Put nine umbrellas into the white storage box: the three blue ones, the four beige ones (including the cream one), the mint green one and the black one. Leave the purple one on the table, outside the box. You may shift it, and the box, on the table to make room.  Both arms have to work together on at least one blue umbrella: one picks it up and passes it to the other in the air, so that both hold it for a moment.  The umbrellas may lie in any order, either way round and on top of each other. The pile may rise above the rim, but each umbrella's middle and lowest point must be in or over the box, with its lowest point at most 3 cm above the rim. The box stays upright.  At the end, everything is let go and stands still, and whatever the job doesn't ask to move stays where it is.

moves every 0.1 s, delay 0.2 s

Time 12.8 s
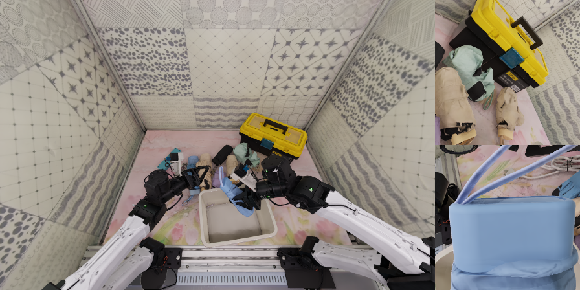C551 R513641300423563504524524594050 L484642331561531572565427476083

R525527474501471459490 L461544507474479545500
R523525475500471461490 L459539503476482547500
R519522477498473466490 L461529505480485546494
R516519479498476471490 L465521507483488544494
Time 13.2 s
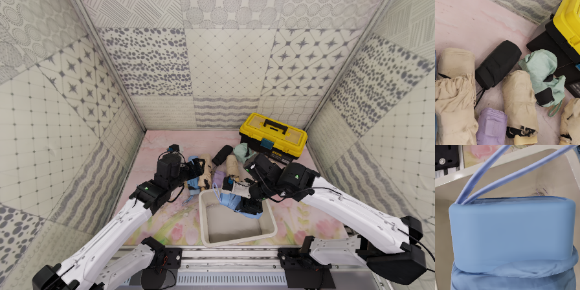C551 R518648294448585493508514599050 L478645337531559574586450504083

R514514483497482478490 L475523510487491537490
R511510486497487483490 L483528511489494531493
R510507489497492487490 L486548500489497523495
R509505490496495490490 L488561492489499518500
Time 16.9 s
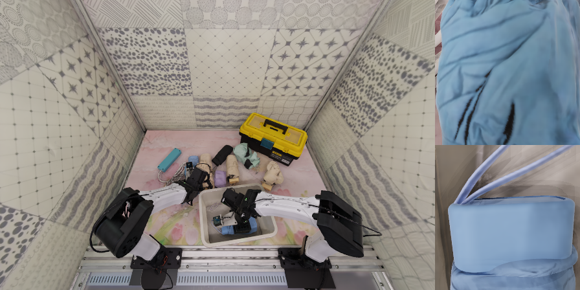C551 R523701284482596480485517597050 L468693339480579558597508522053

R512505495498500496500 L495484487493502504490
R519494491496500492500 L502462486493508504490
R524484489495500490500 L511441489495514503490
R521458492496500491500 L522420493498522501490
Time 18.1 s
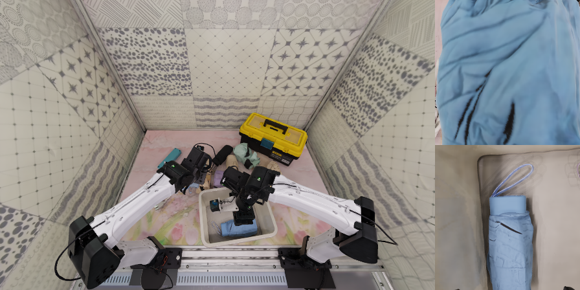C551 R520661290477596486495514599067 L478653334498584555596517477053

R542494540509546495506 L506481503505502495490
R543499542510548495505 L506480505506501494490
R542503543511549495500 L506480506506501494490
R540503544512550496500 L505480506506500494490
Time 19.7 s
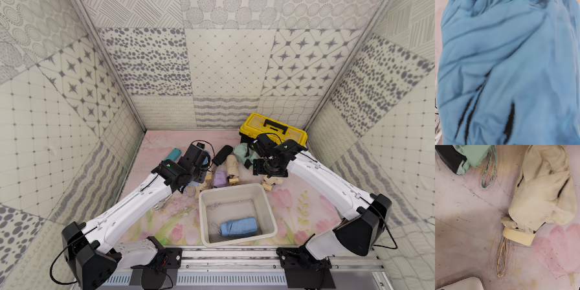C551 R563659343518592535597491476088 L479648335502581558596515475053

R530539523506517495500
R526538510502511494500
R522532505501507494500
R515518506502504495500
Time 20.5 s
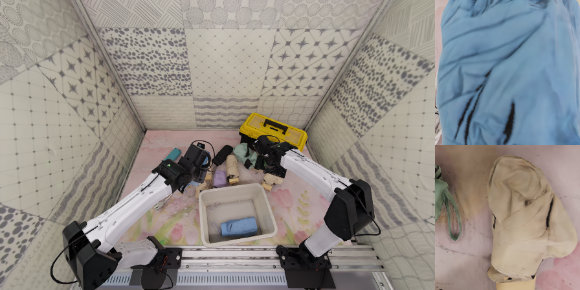C551 R571673351526591534589491456089 L479649335502582558596515475053

R513505501501502494500
R511504501501502495500
R507502501501501497500
R504501501
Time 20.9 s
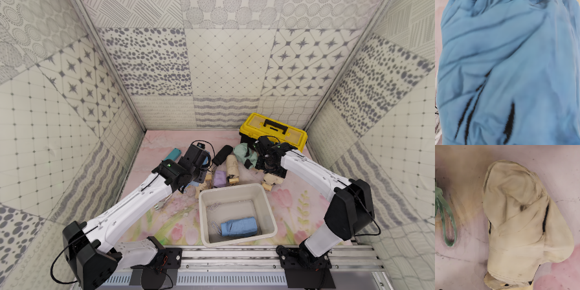C551 R574674351529589534588489454089 L479649335502582558596515475053

hold
hold
hold
hold
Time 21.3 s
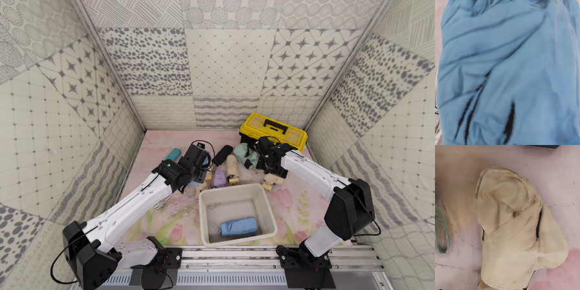C551 R575674352531589535588488453089 L479649335502582558596515475053

R498508508507498508500 L507502491498508503490
R497517517515497515500 L515504481495517506490
R503536515513498515500 L533504467493530508490
R504544516511498514500 L546503456492539510490
R500545517507498510500 L553501449491544511490
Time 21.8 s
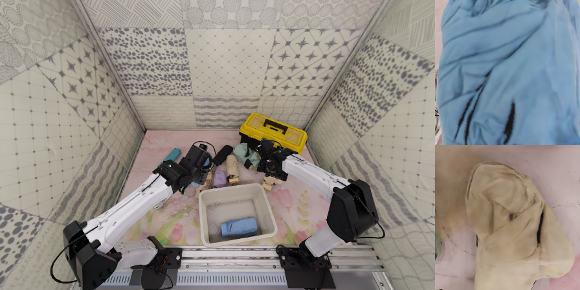C551 R579684351527589537587493452089 L483649332506583556591518463053

R498545515504497507500 L554502447491546511490
R494534514502497505500 L554501449492546511490
R493524510502497505500 L555501450493545510490
R492510509502497505460 L554505457495541507490
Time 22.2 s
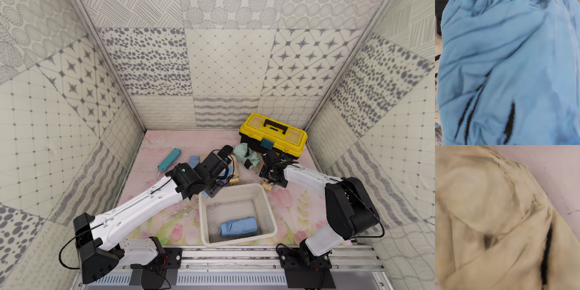C551 R582700352525589538587496451089 L503647319522587544563521425053

R493503506502498504460 L552510462497537505490
R494499503500498503460 L542525473498528502490
R494497502500498503460 L538535482499522500490
R494496499499498503460 L526553491500514498490
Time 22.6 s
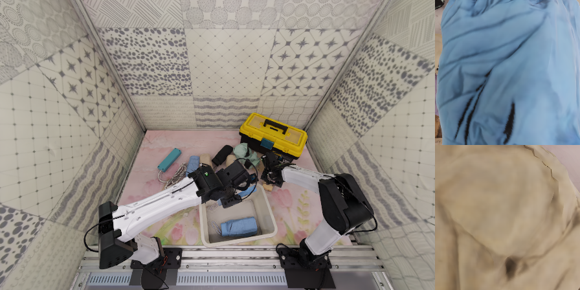C551 R582702354523589539587498452059 L521650310531590531529522407053

R495495497498498502460 L515570495500509499490
R495489492495496502490 L504582496498505501490
R496482488493495501490 L501582497498503501490
R493462491494489502490 L500571499498502500490
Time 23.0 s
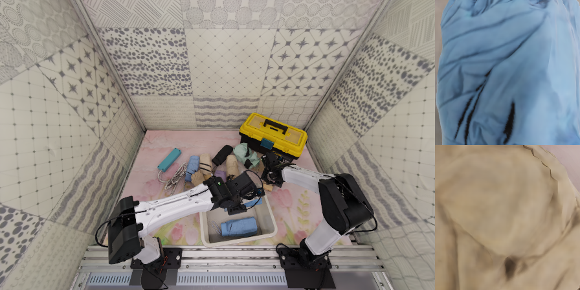C551 R582702353523589539588498452059 L525670308531591527518522404053

R490443497496484503490 L498561498498502500490
R486426505500475505490 L499542498498501499490
R485419508503469507490 L498529498498501499490
R489423502502463506490 L498516497498501499516
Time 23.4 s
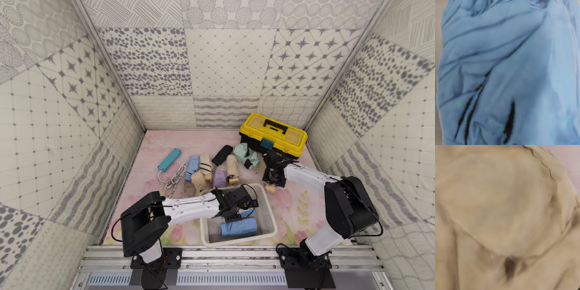C551 R581692350520592534593494463059 L524691307527593524516521403053

R491428497500460506490 L496510496497501500516
R492431500502462505490 L491509493496501503514
R492431505505465505490 L484509489494501506500
R491442506506473505490 L477502485493501509500
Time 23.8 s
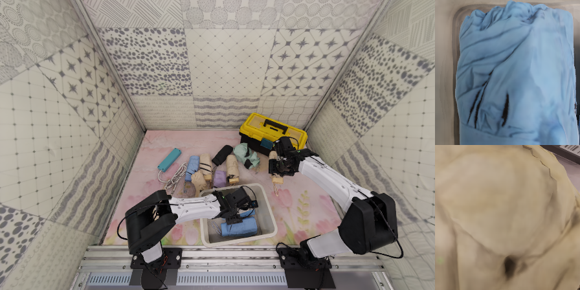C551 R580672352505592538600497493059 L525692308530592526517522404067

R490452505507480505490 L471493481491500512500
R490467502506486505490 L474467482492500511500
R490476500505491505490 L479442483494500508500
R490479502505494505490 L485424487496499504500
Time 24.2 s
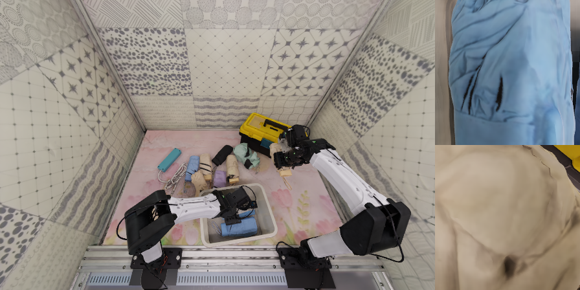C551 R579661353497592539599498512059 L523690307525594523515519403067

R491478504506495506490 L485420487496497504500
R491477506507496506490 L481432489495491504500
R491477506508497506490 L477444491494486505500
R492479506507498505490 L465465498492476505500
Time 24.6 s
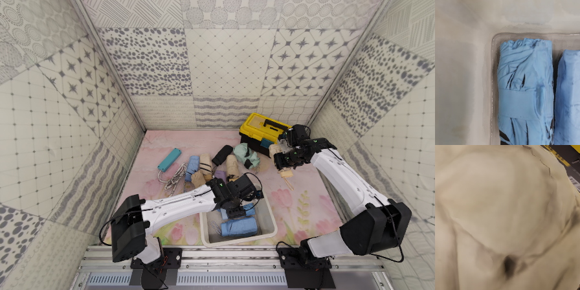C551 R579661352495593538599499515059 L526661308532591526520521404067

R494485504506498503490 L458477504492468504500
R496491504504499502490 L448493509491461504500
R498498502 L443500514491455504500
R499500502 L441503517491452503505
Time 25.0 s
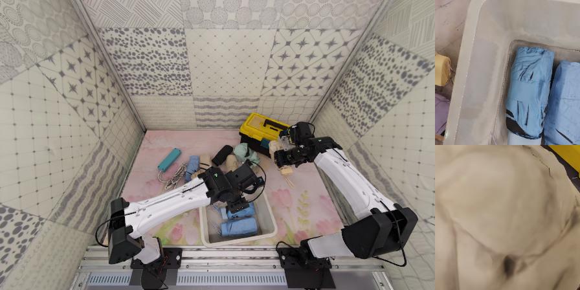C551 R577656353491590542599501517059 L522650309529591529538517409067

R499501502 L441505516491451502505
L441508515491451502500
L441509513490451503500
L442510512490451503500
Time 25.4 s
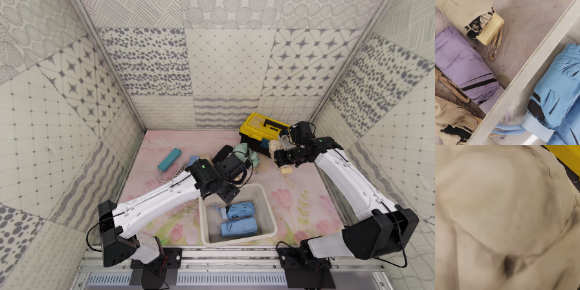C551 R577655353491590543598502517059 L508648316517592534575510435072

R501502500 L443509512490452503500
R501502499 L448506516492453501505
R501502499 L454504520494455499505
R501502499 L461515521495462499500
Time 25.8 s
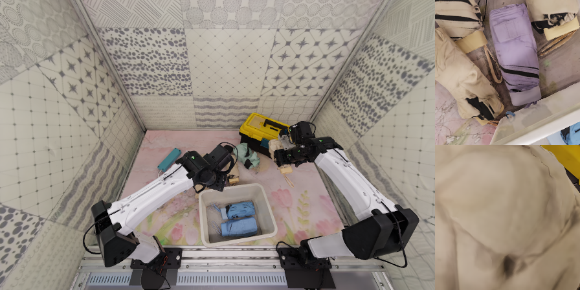C551 R577655354490589544598502517059 L492648323502594533598504483074

R501502499 L466527520495468500500
R501502499 L472543510493478503500
R501502499 L475555502491485505500
R500502499 L480552494491491507500
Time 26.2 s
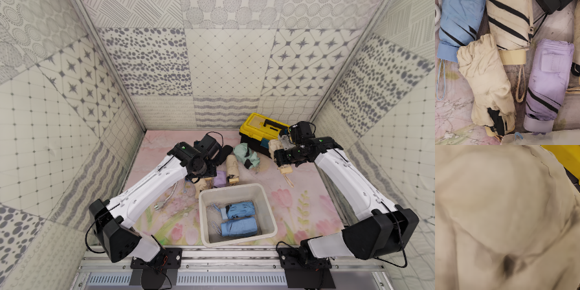C551 R577655354490589544598502517059 L484651331496595532598498517076

R500502499 L484543492492495506500
R500502499 L489527492494497505500
R500502499 L490518492495498504500
L490514491495498504500
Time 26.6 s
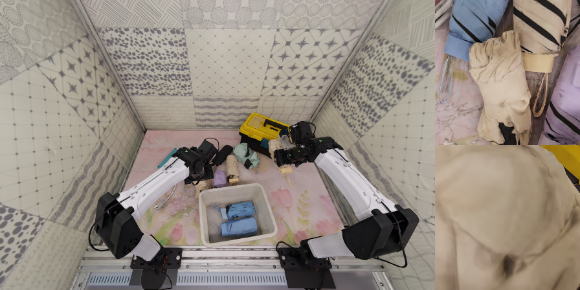C551 R577655354490589544598502517059 L481662331492596527597502523076

L489514489494498505500
L488515488493498506500
L488515487493498506500
L489513488494498505500
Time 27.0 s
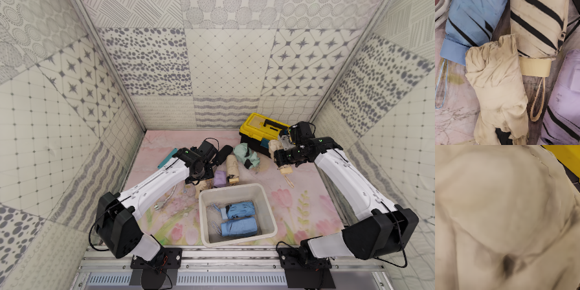C551 R577655354491590544598502517059 L481662332493596528597500523076

L491509491495499504500
L494504495497499503500
L497501498
hold
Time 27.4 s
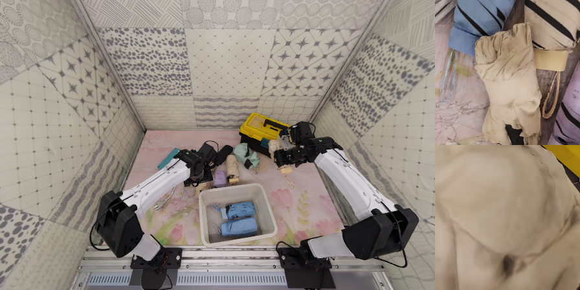C551 R577655354491590543598502517059 L479665330489597524597505525076

hold
L501498501
L502498501
L502498501
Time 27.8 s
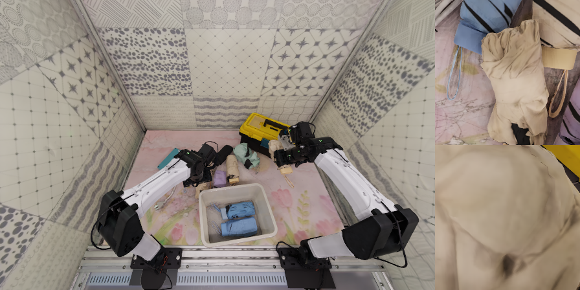C551 R577655354491590543598502517059 L479665329487597522597507525076

L502498501
L501498501
L501498501
L501498501
L501498501
L501498501
L501498501
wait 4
R491500493500491499490 L507511510503499496500
R481499487501482498490 L514523519505498493500
R463498472503469498490 L512548517503498495500
R447494460504460498490 L506571511498498498500
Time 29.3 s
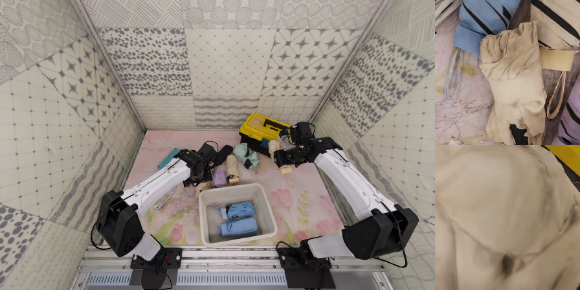C551 R576657352490590542598501521059 L480666331489596525597504526076

R438491453506454499490 L500574504496498500500
R436490452506452499490 L499564502496499499500
R437494451505452498490 L501543502498499498500
R438496451504452498490 L501529501
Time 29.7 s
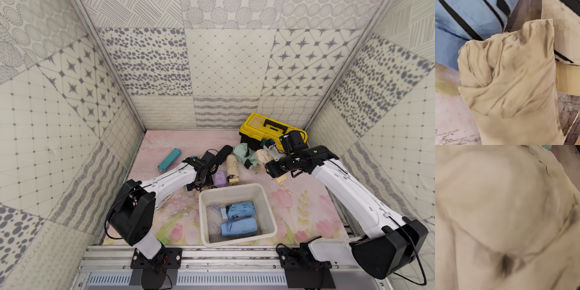C551 R558655338475589538581497559059 L479687332485597520596509528076

R439498450504451498490 L501518499499501498460
R440497449504452498490 L500513496498501498460
R439496450505453499490 L499508495498501499460
R436495453506454501490 L498506494497501500460
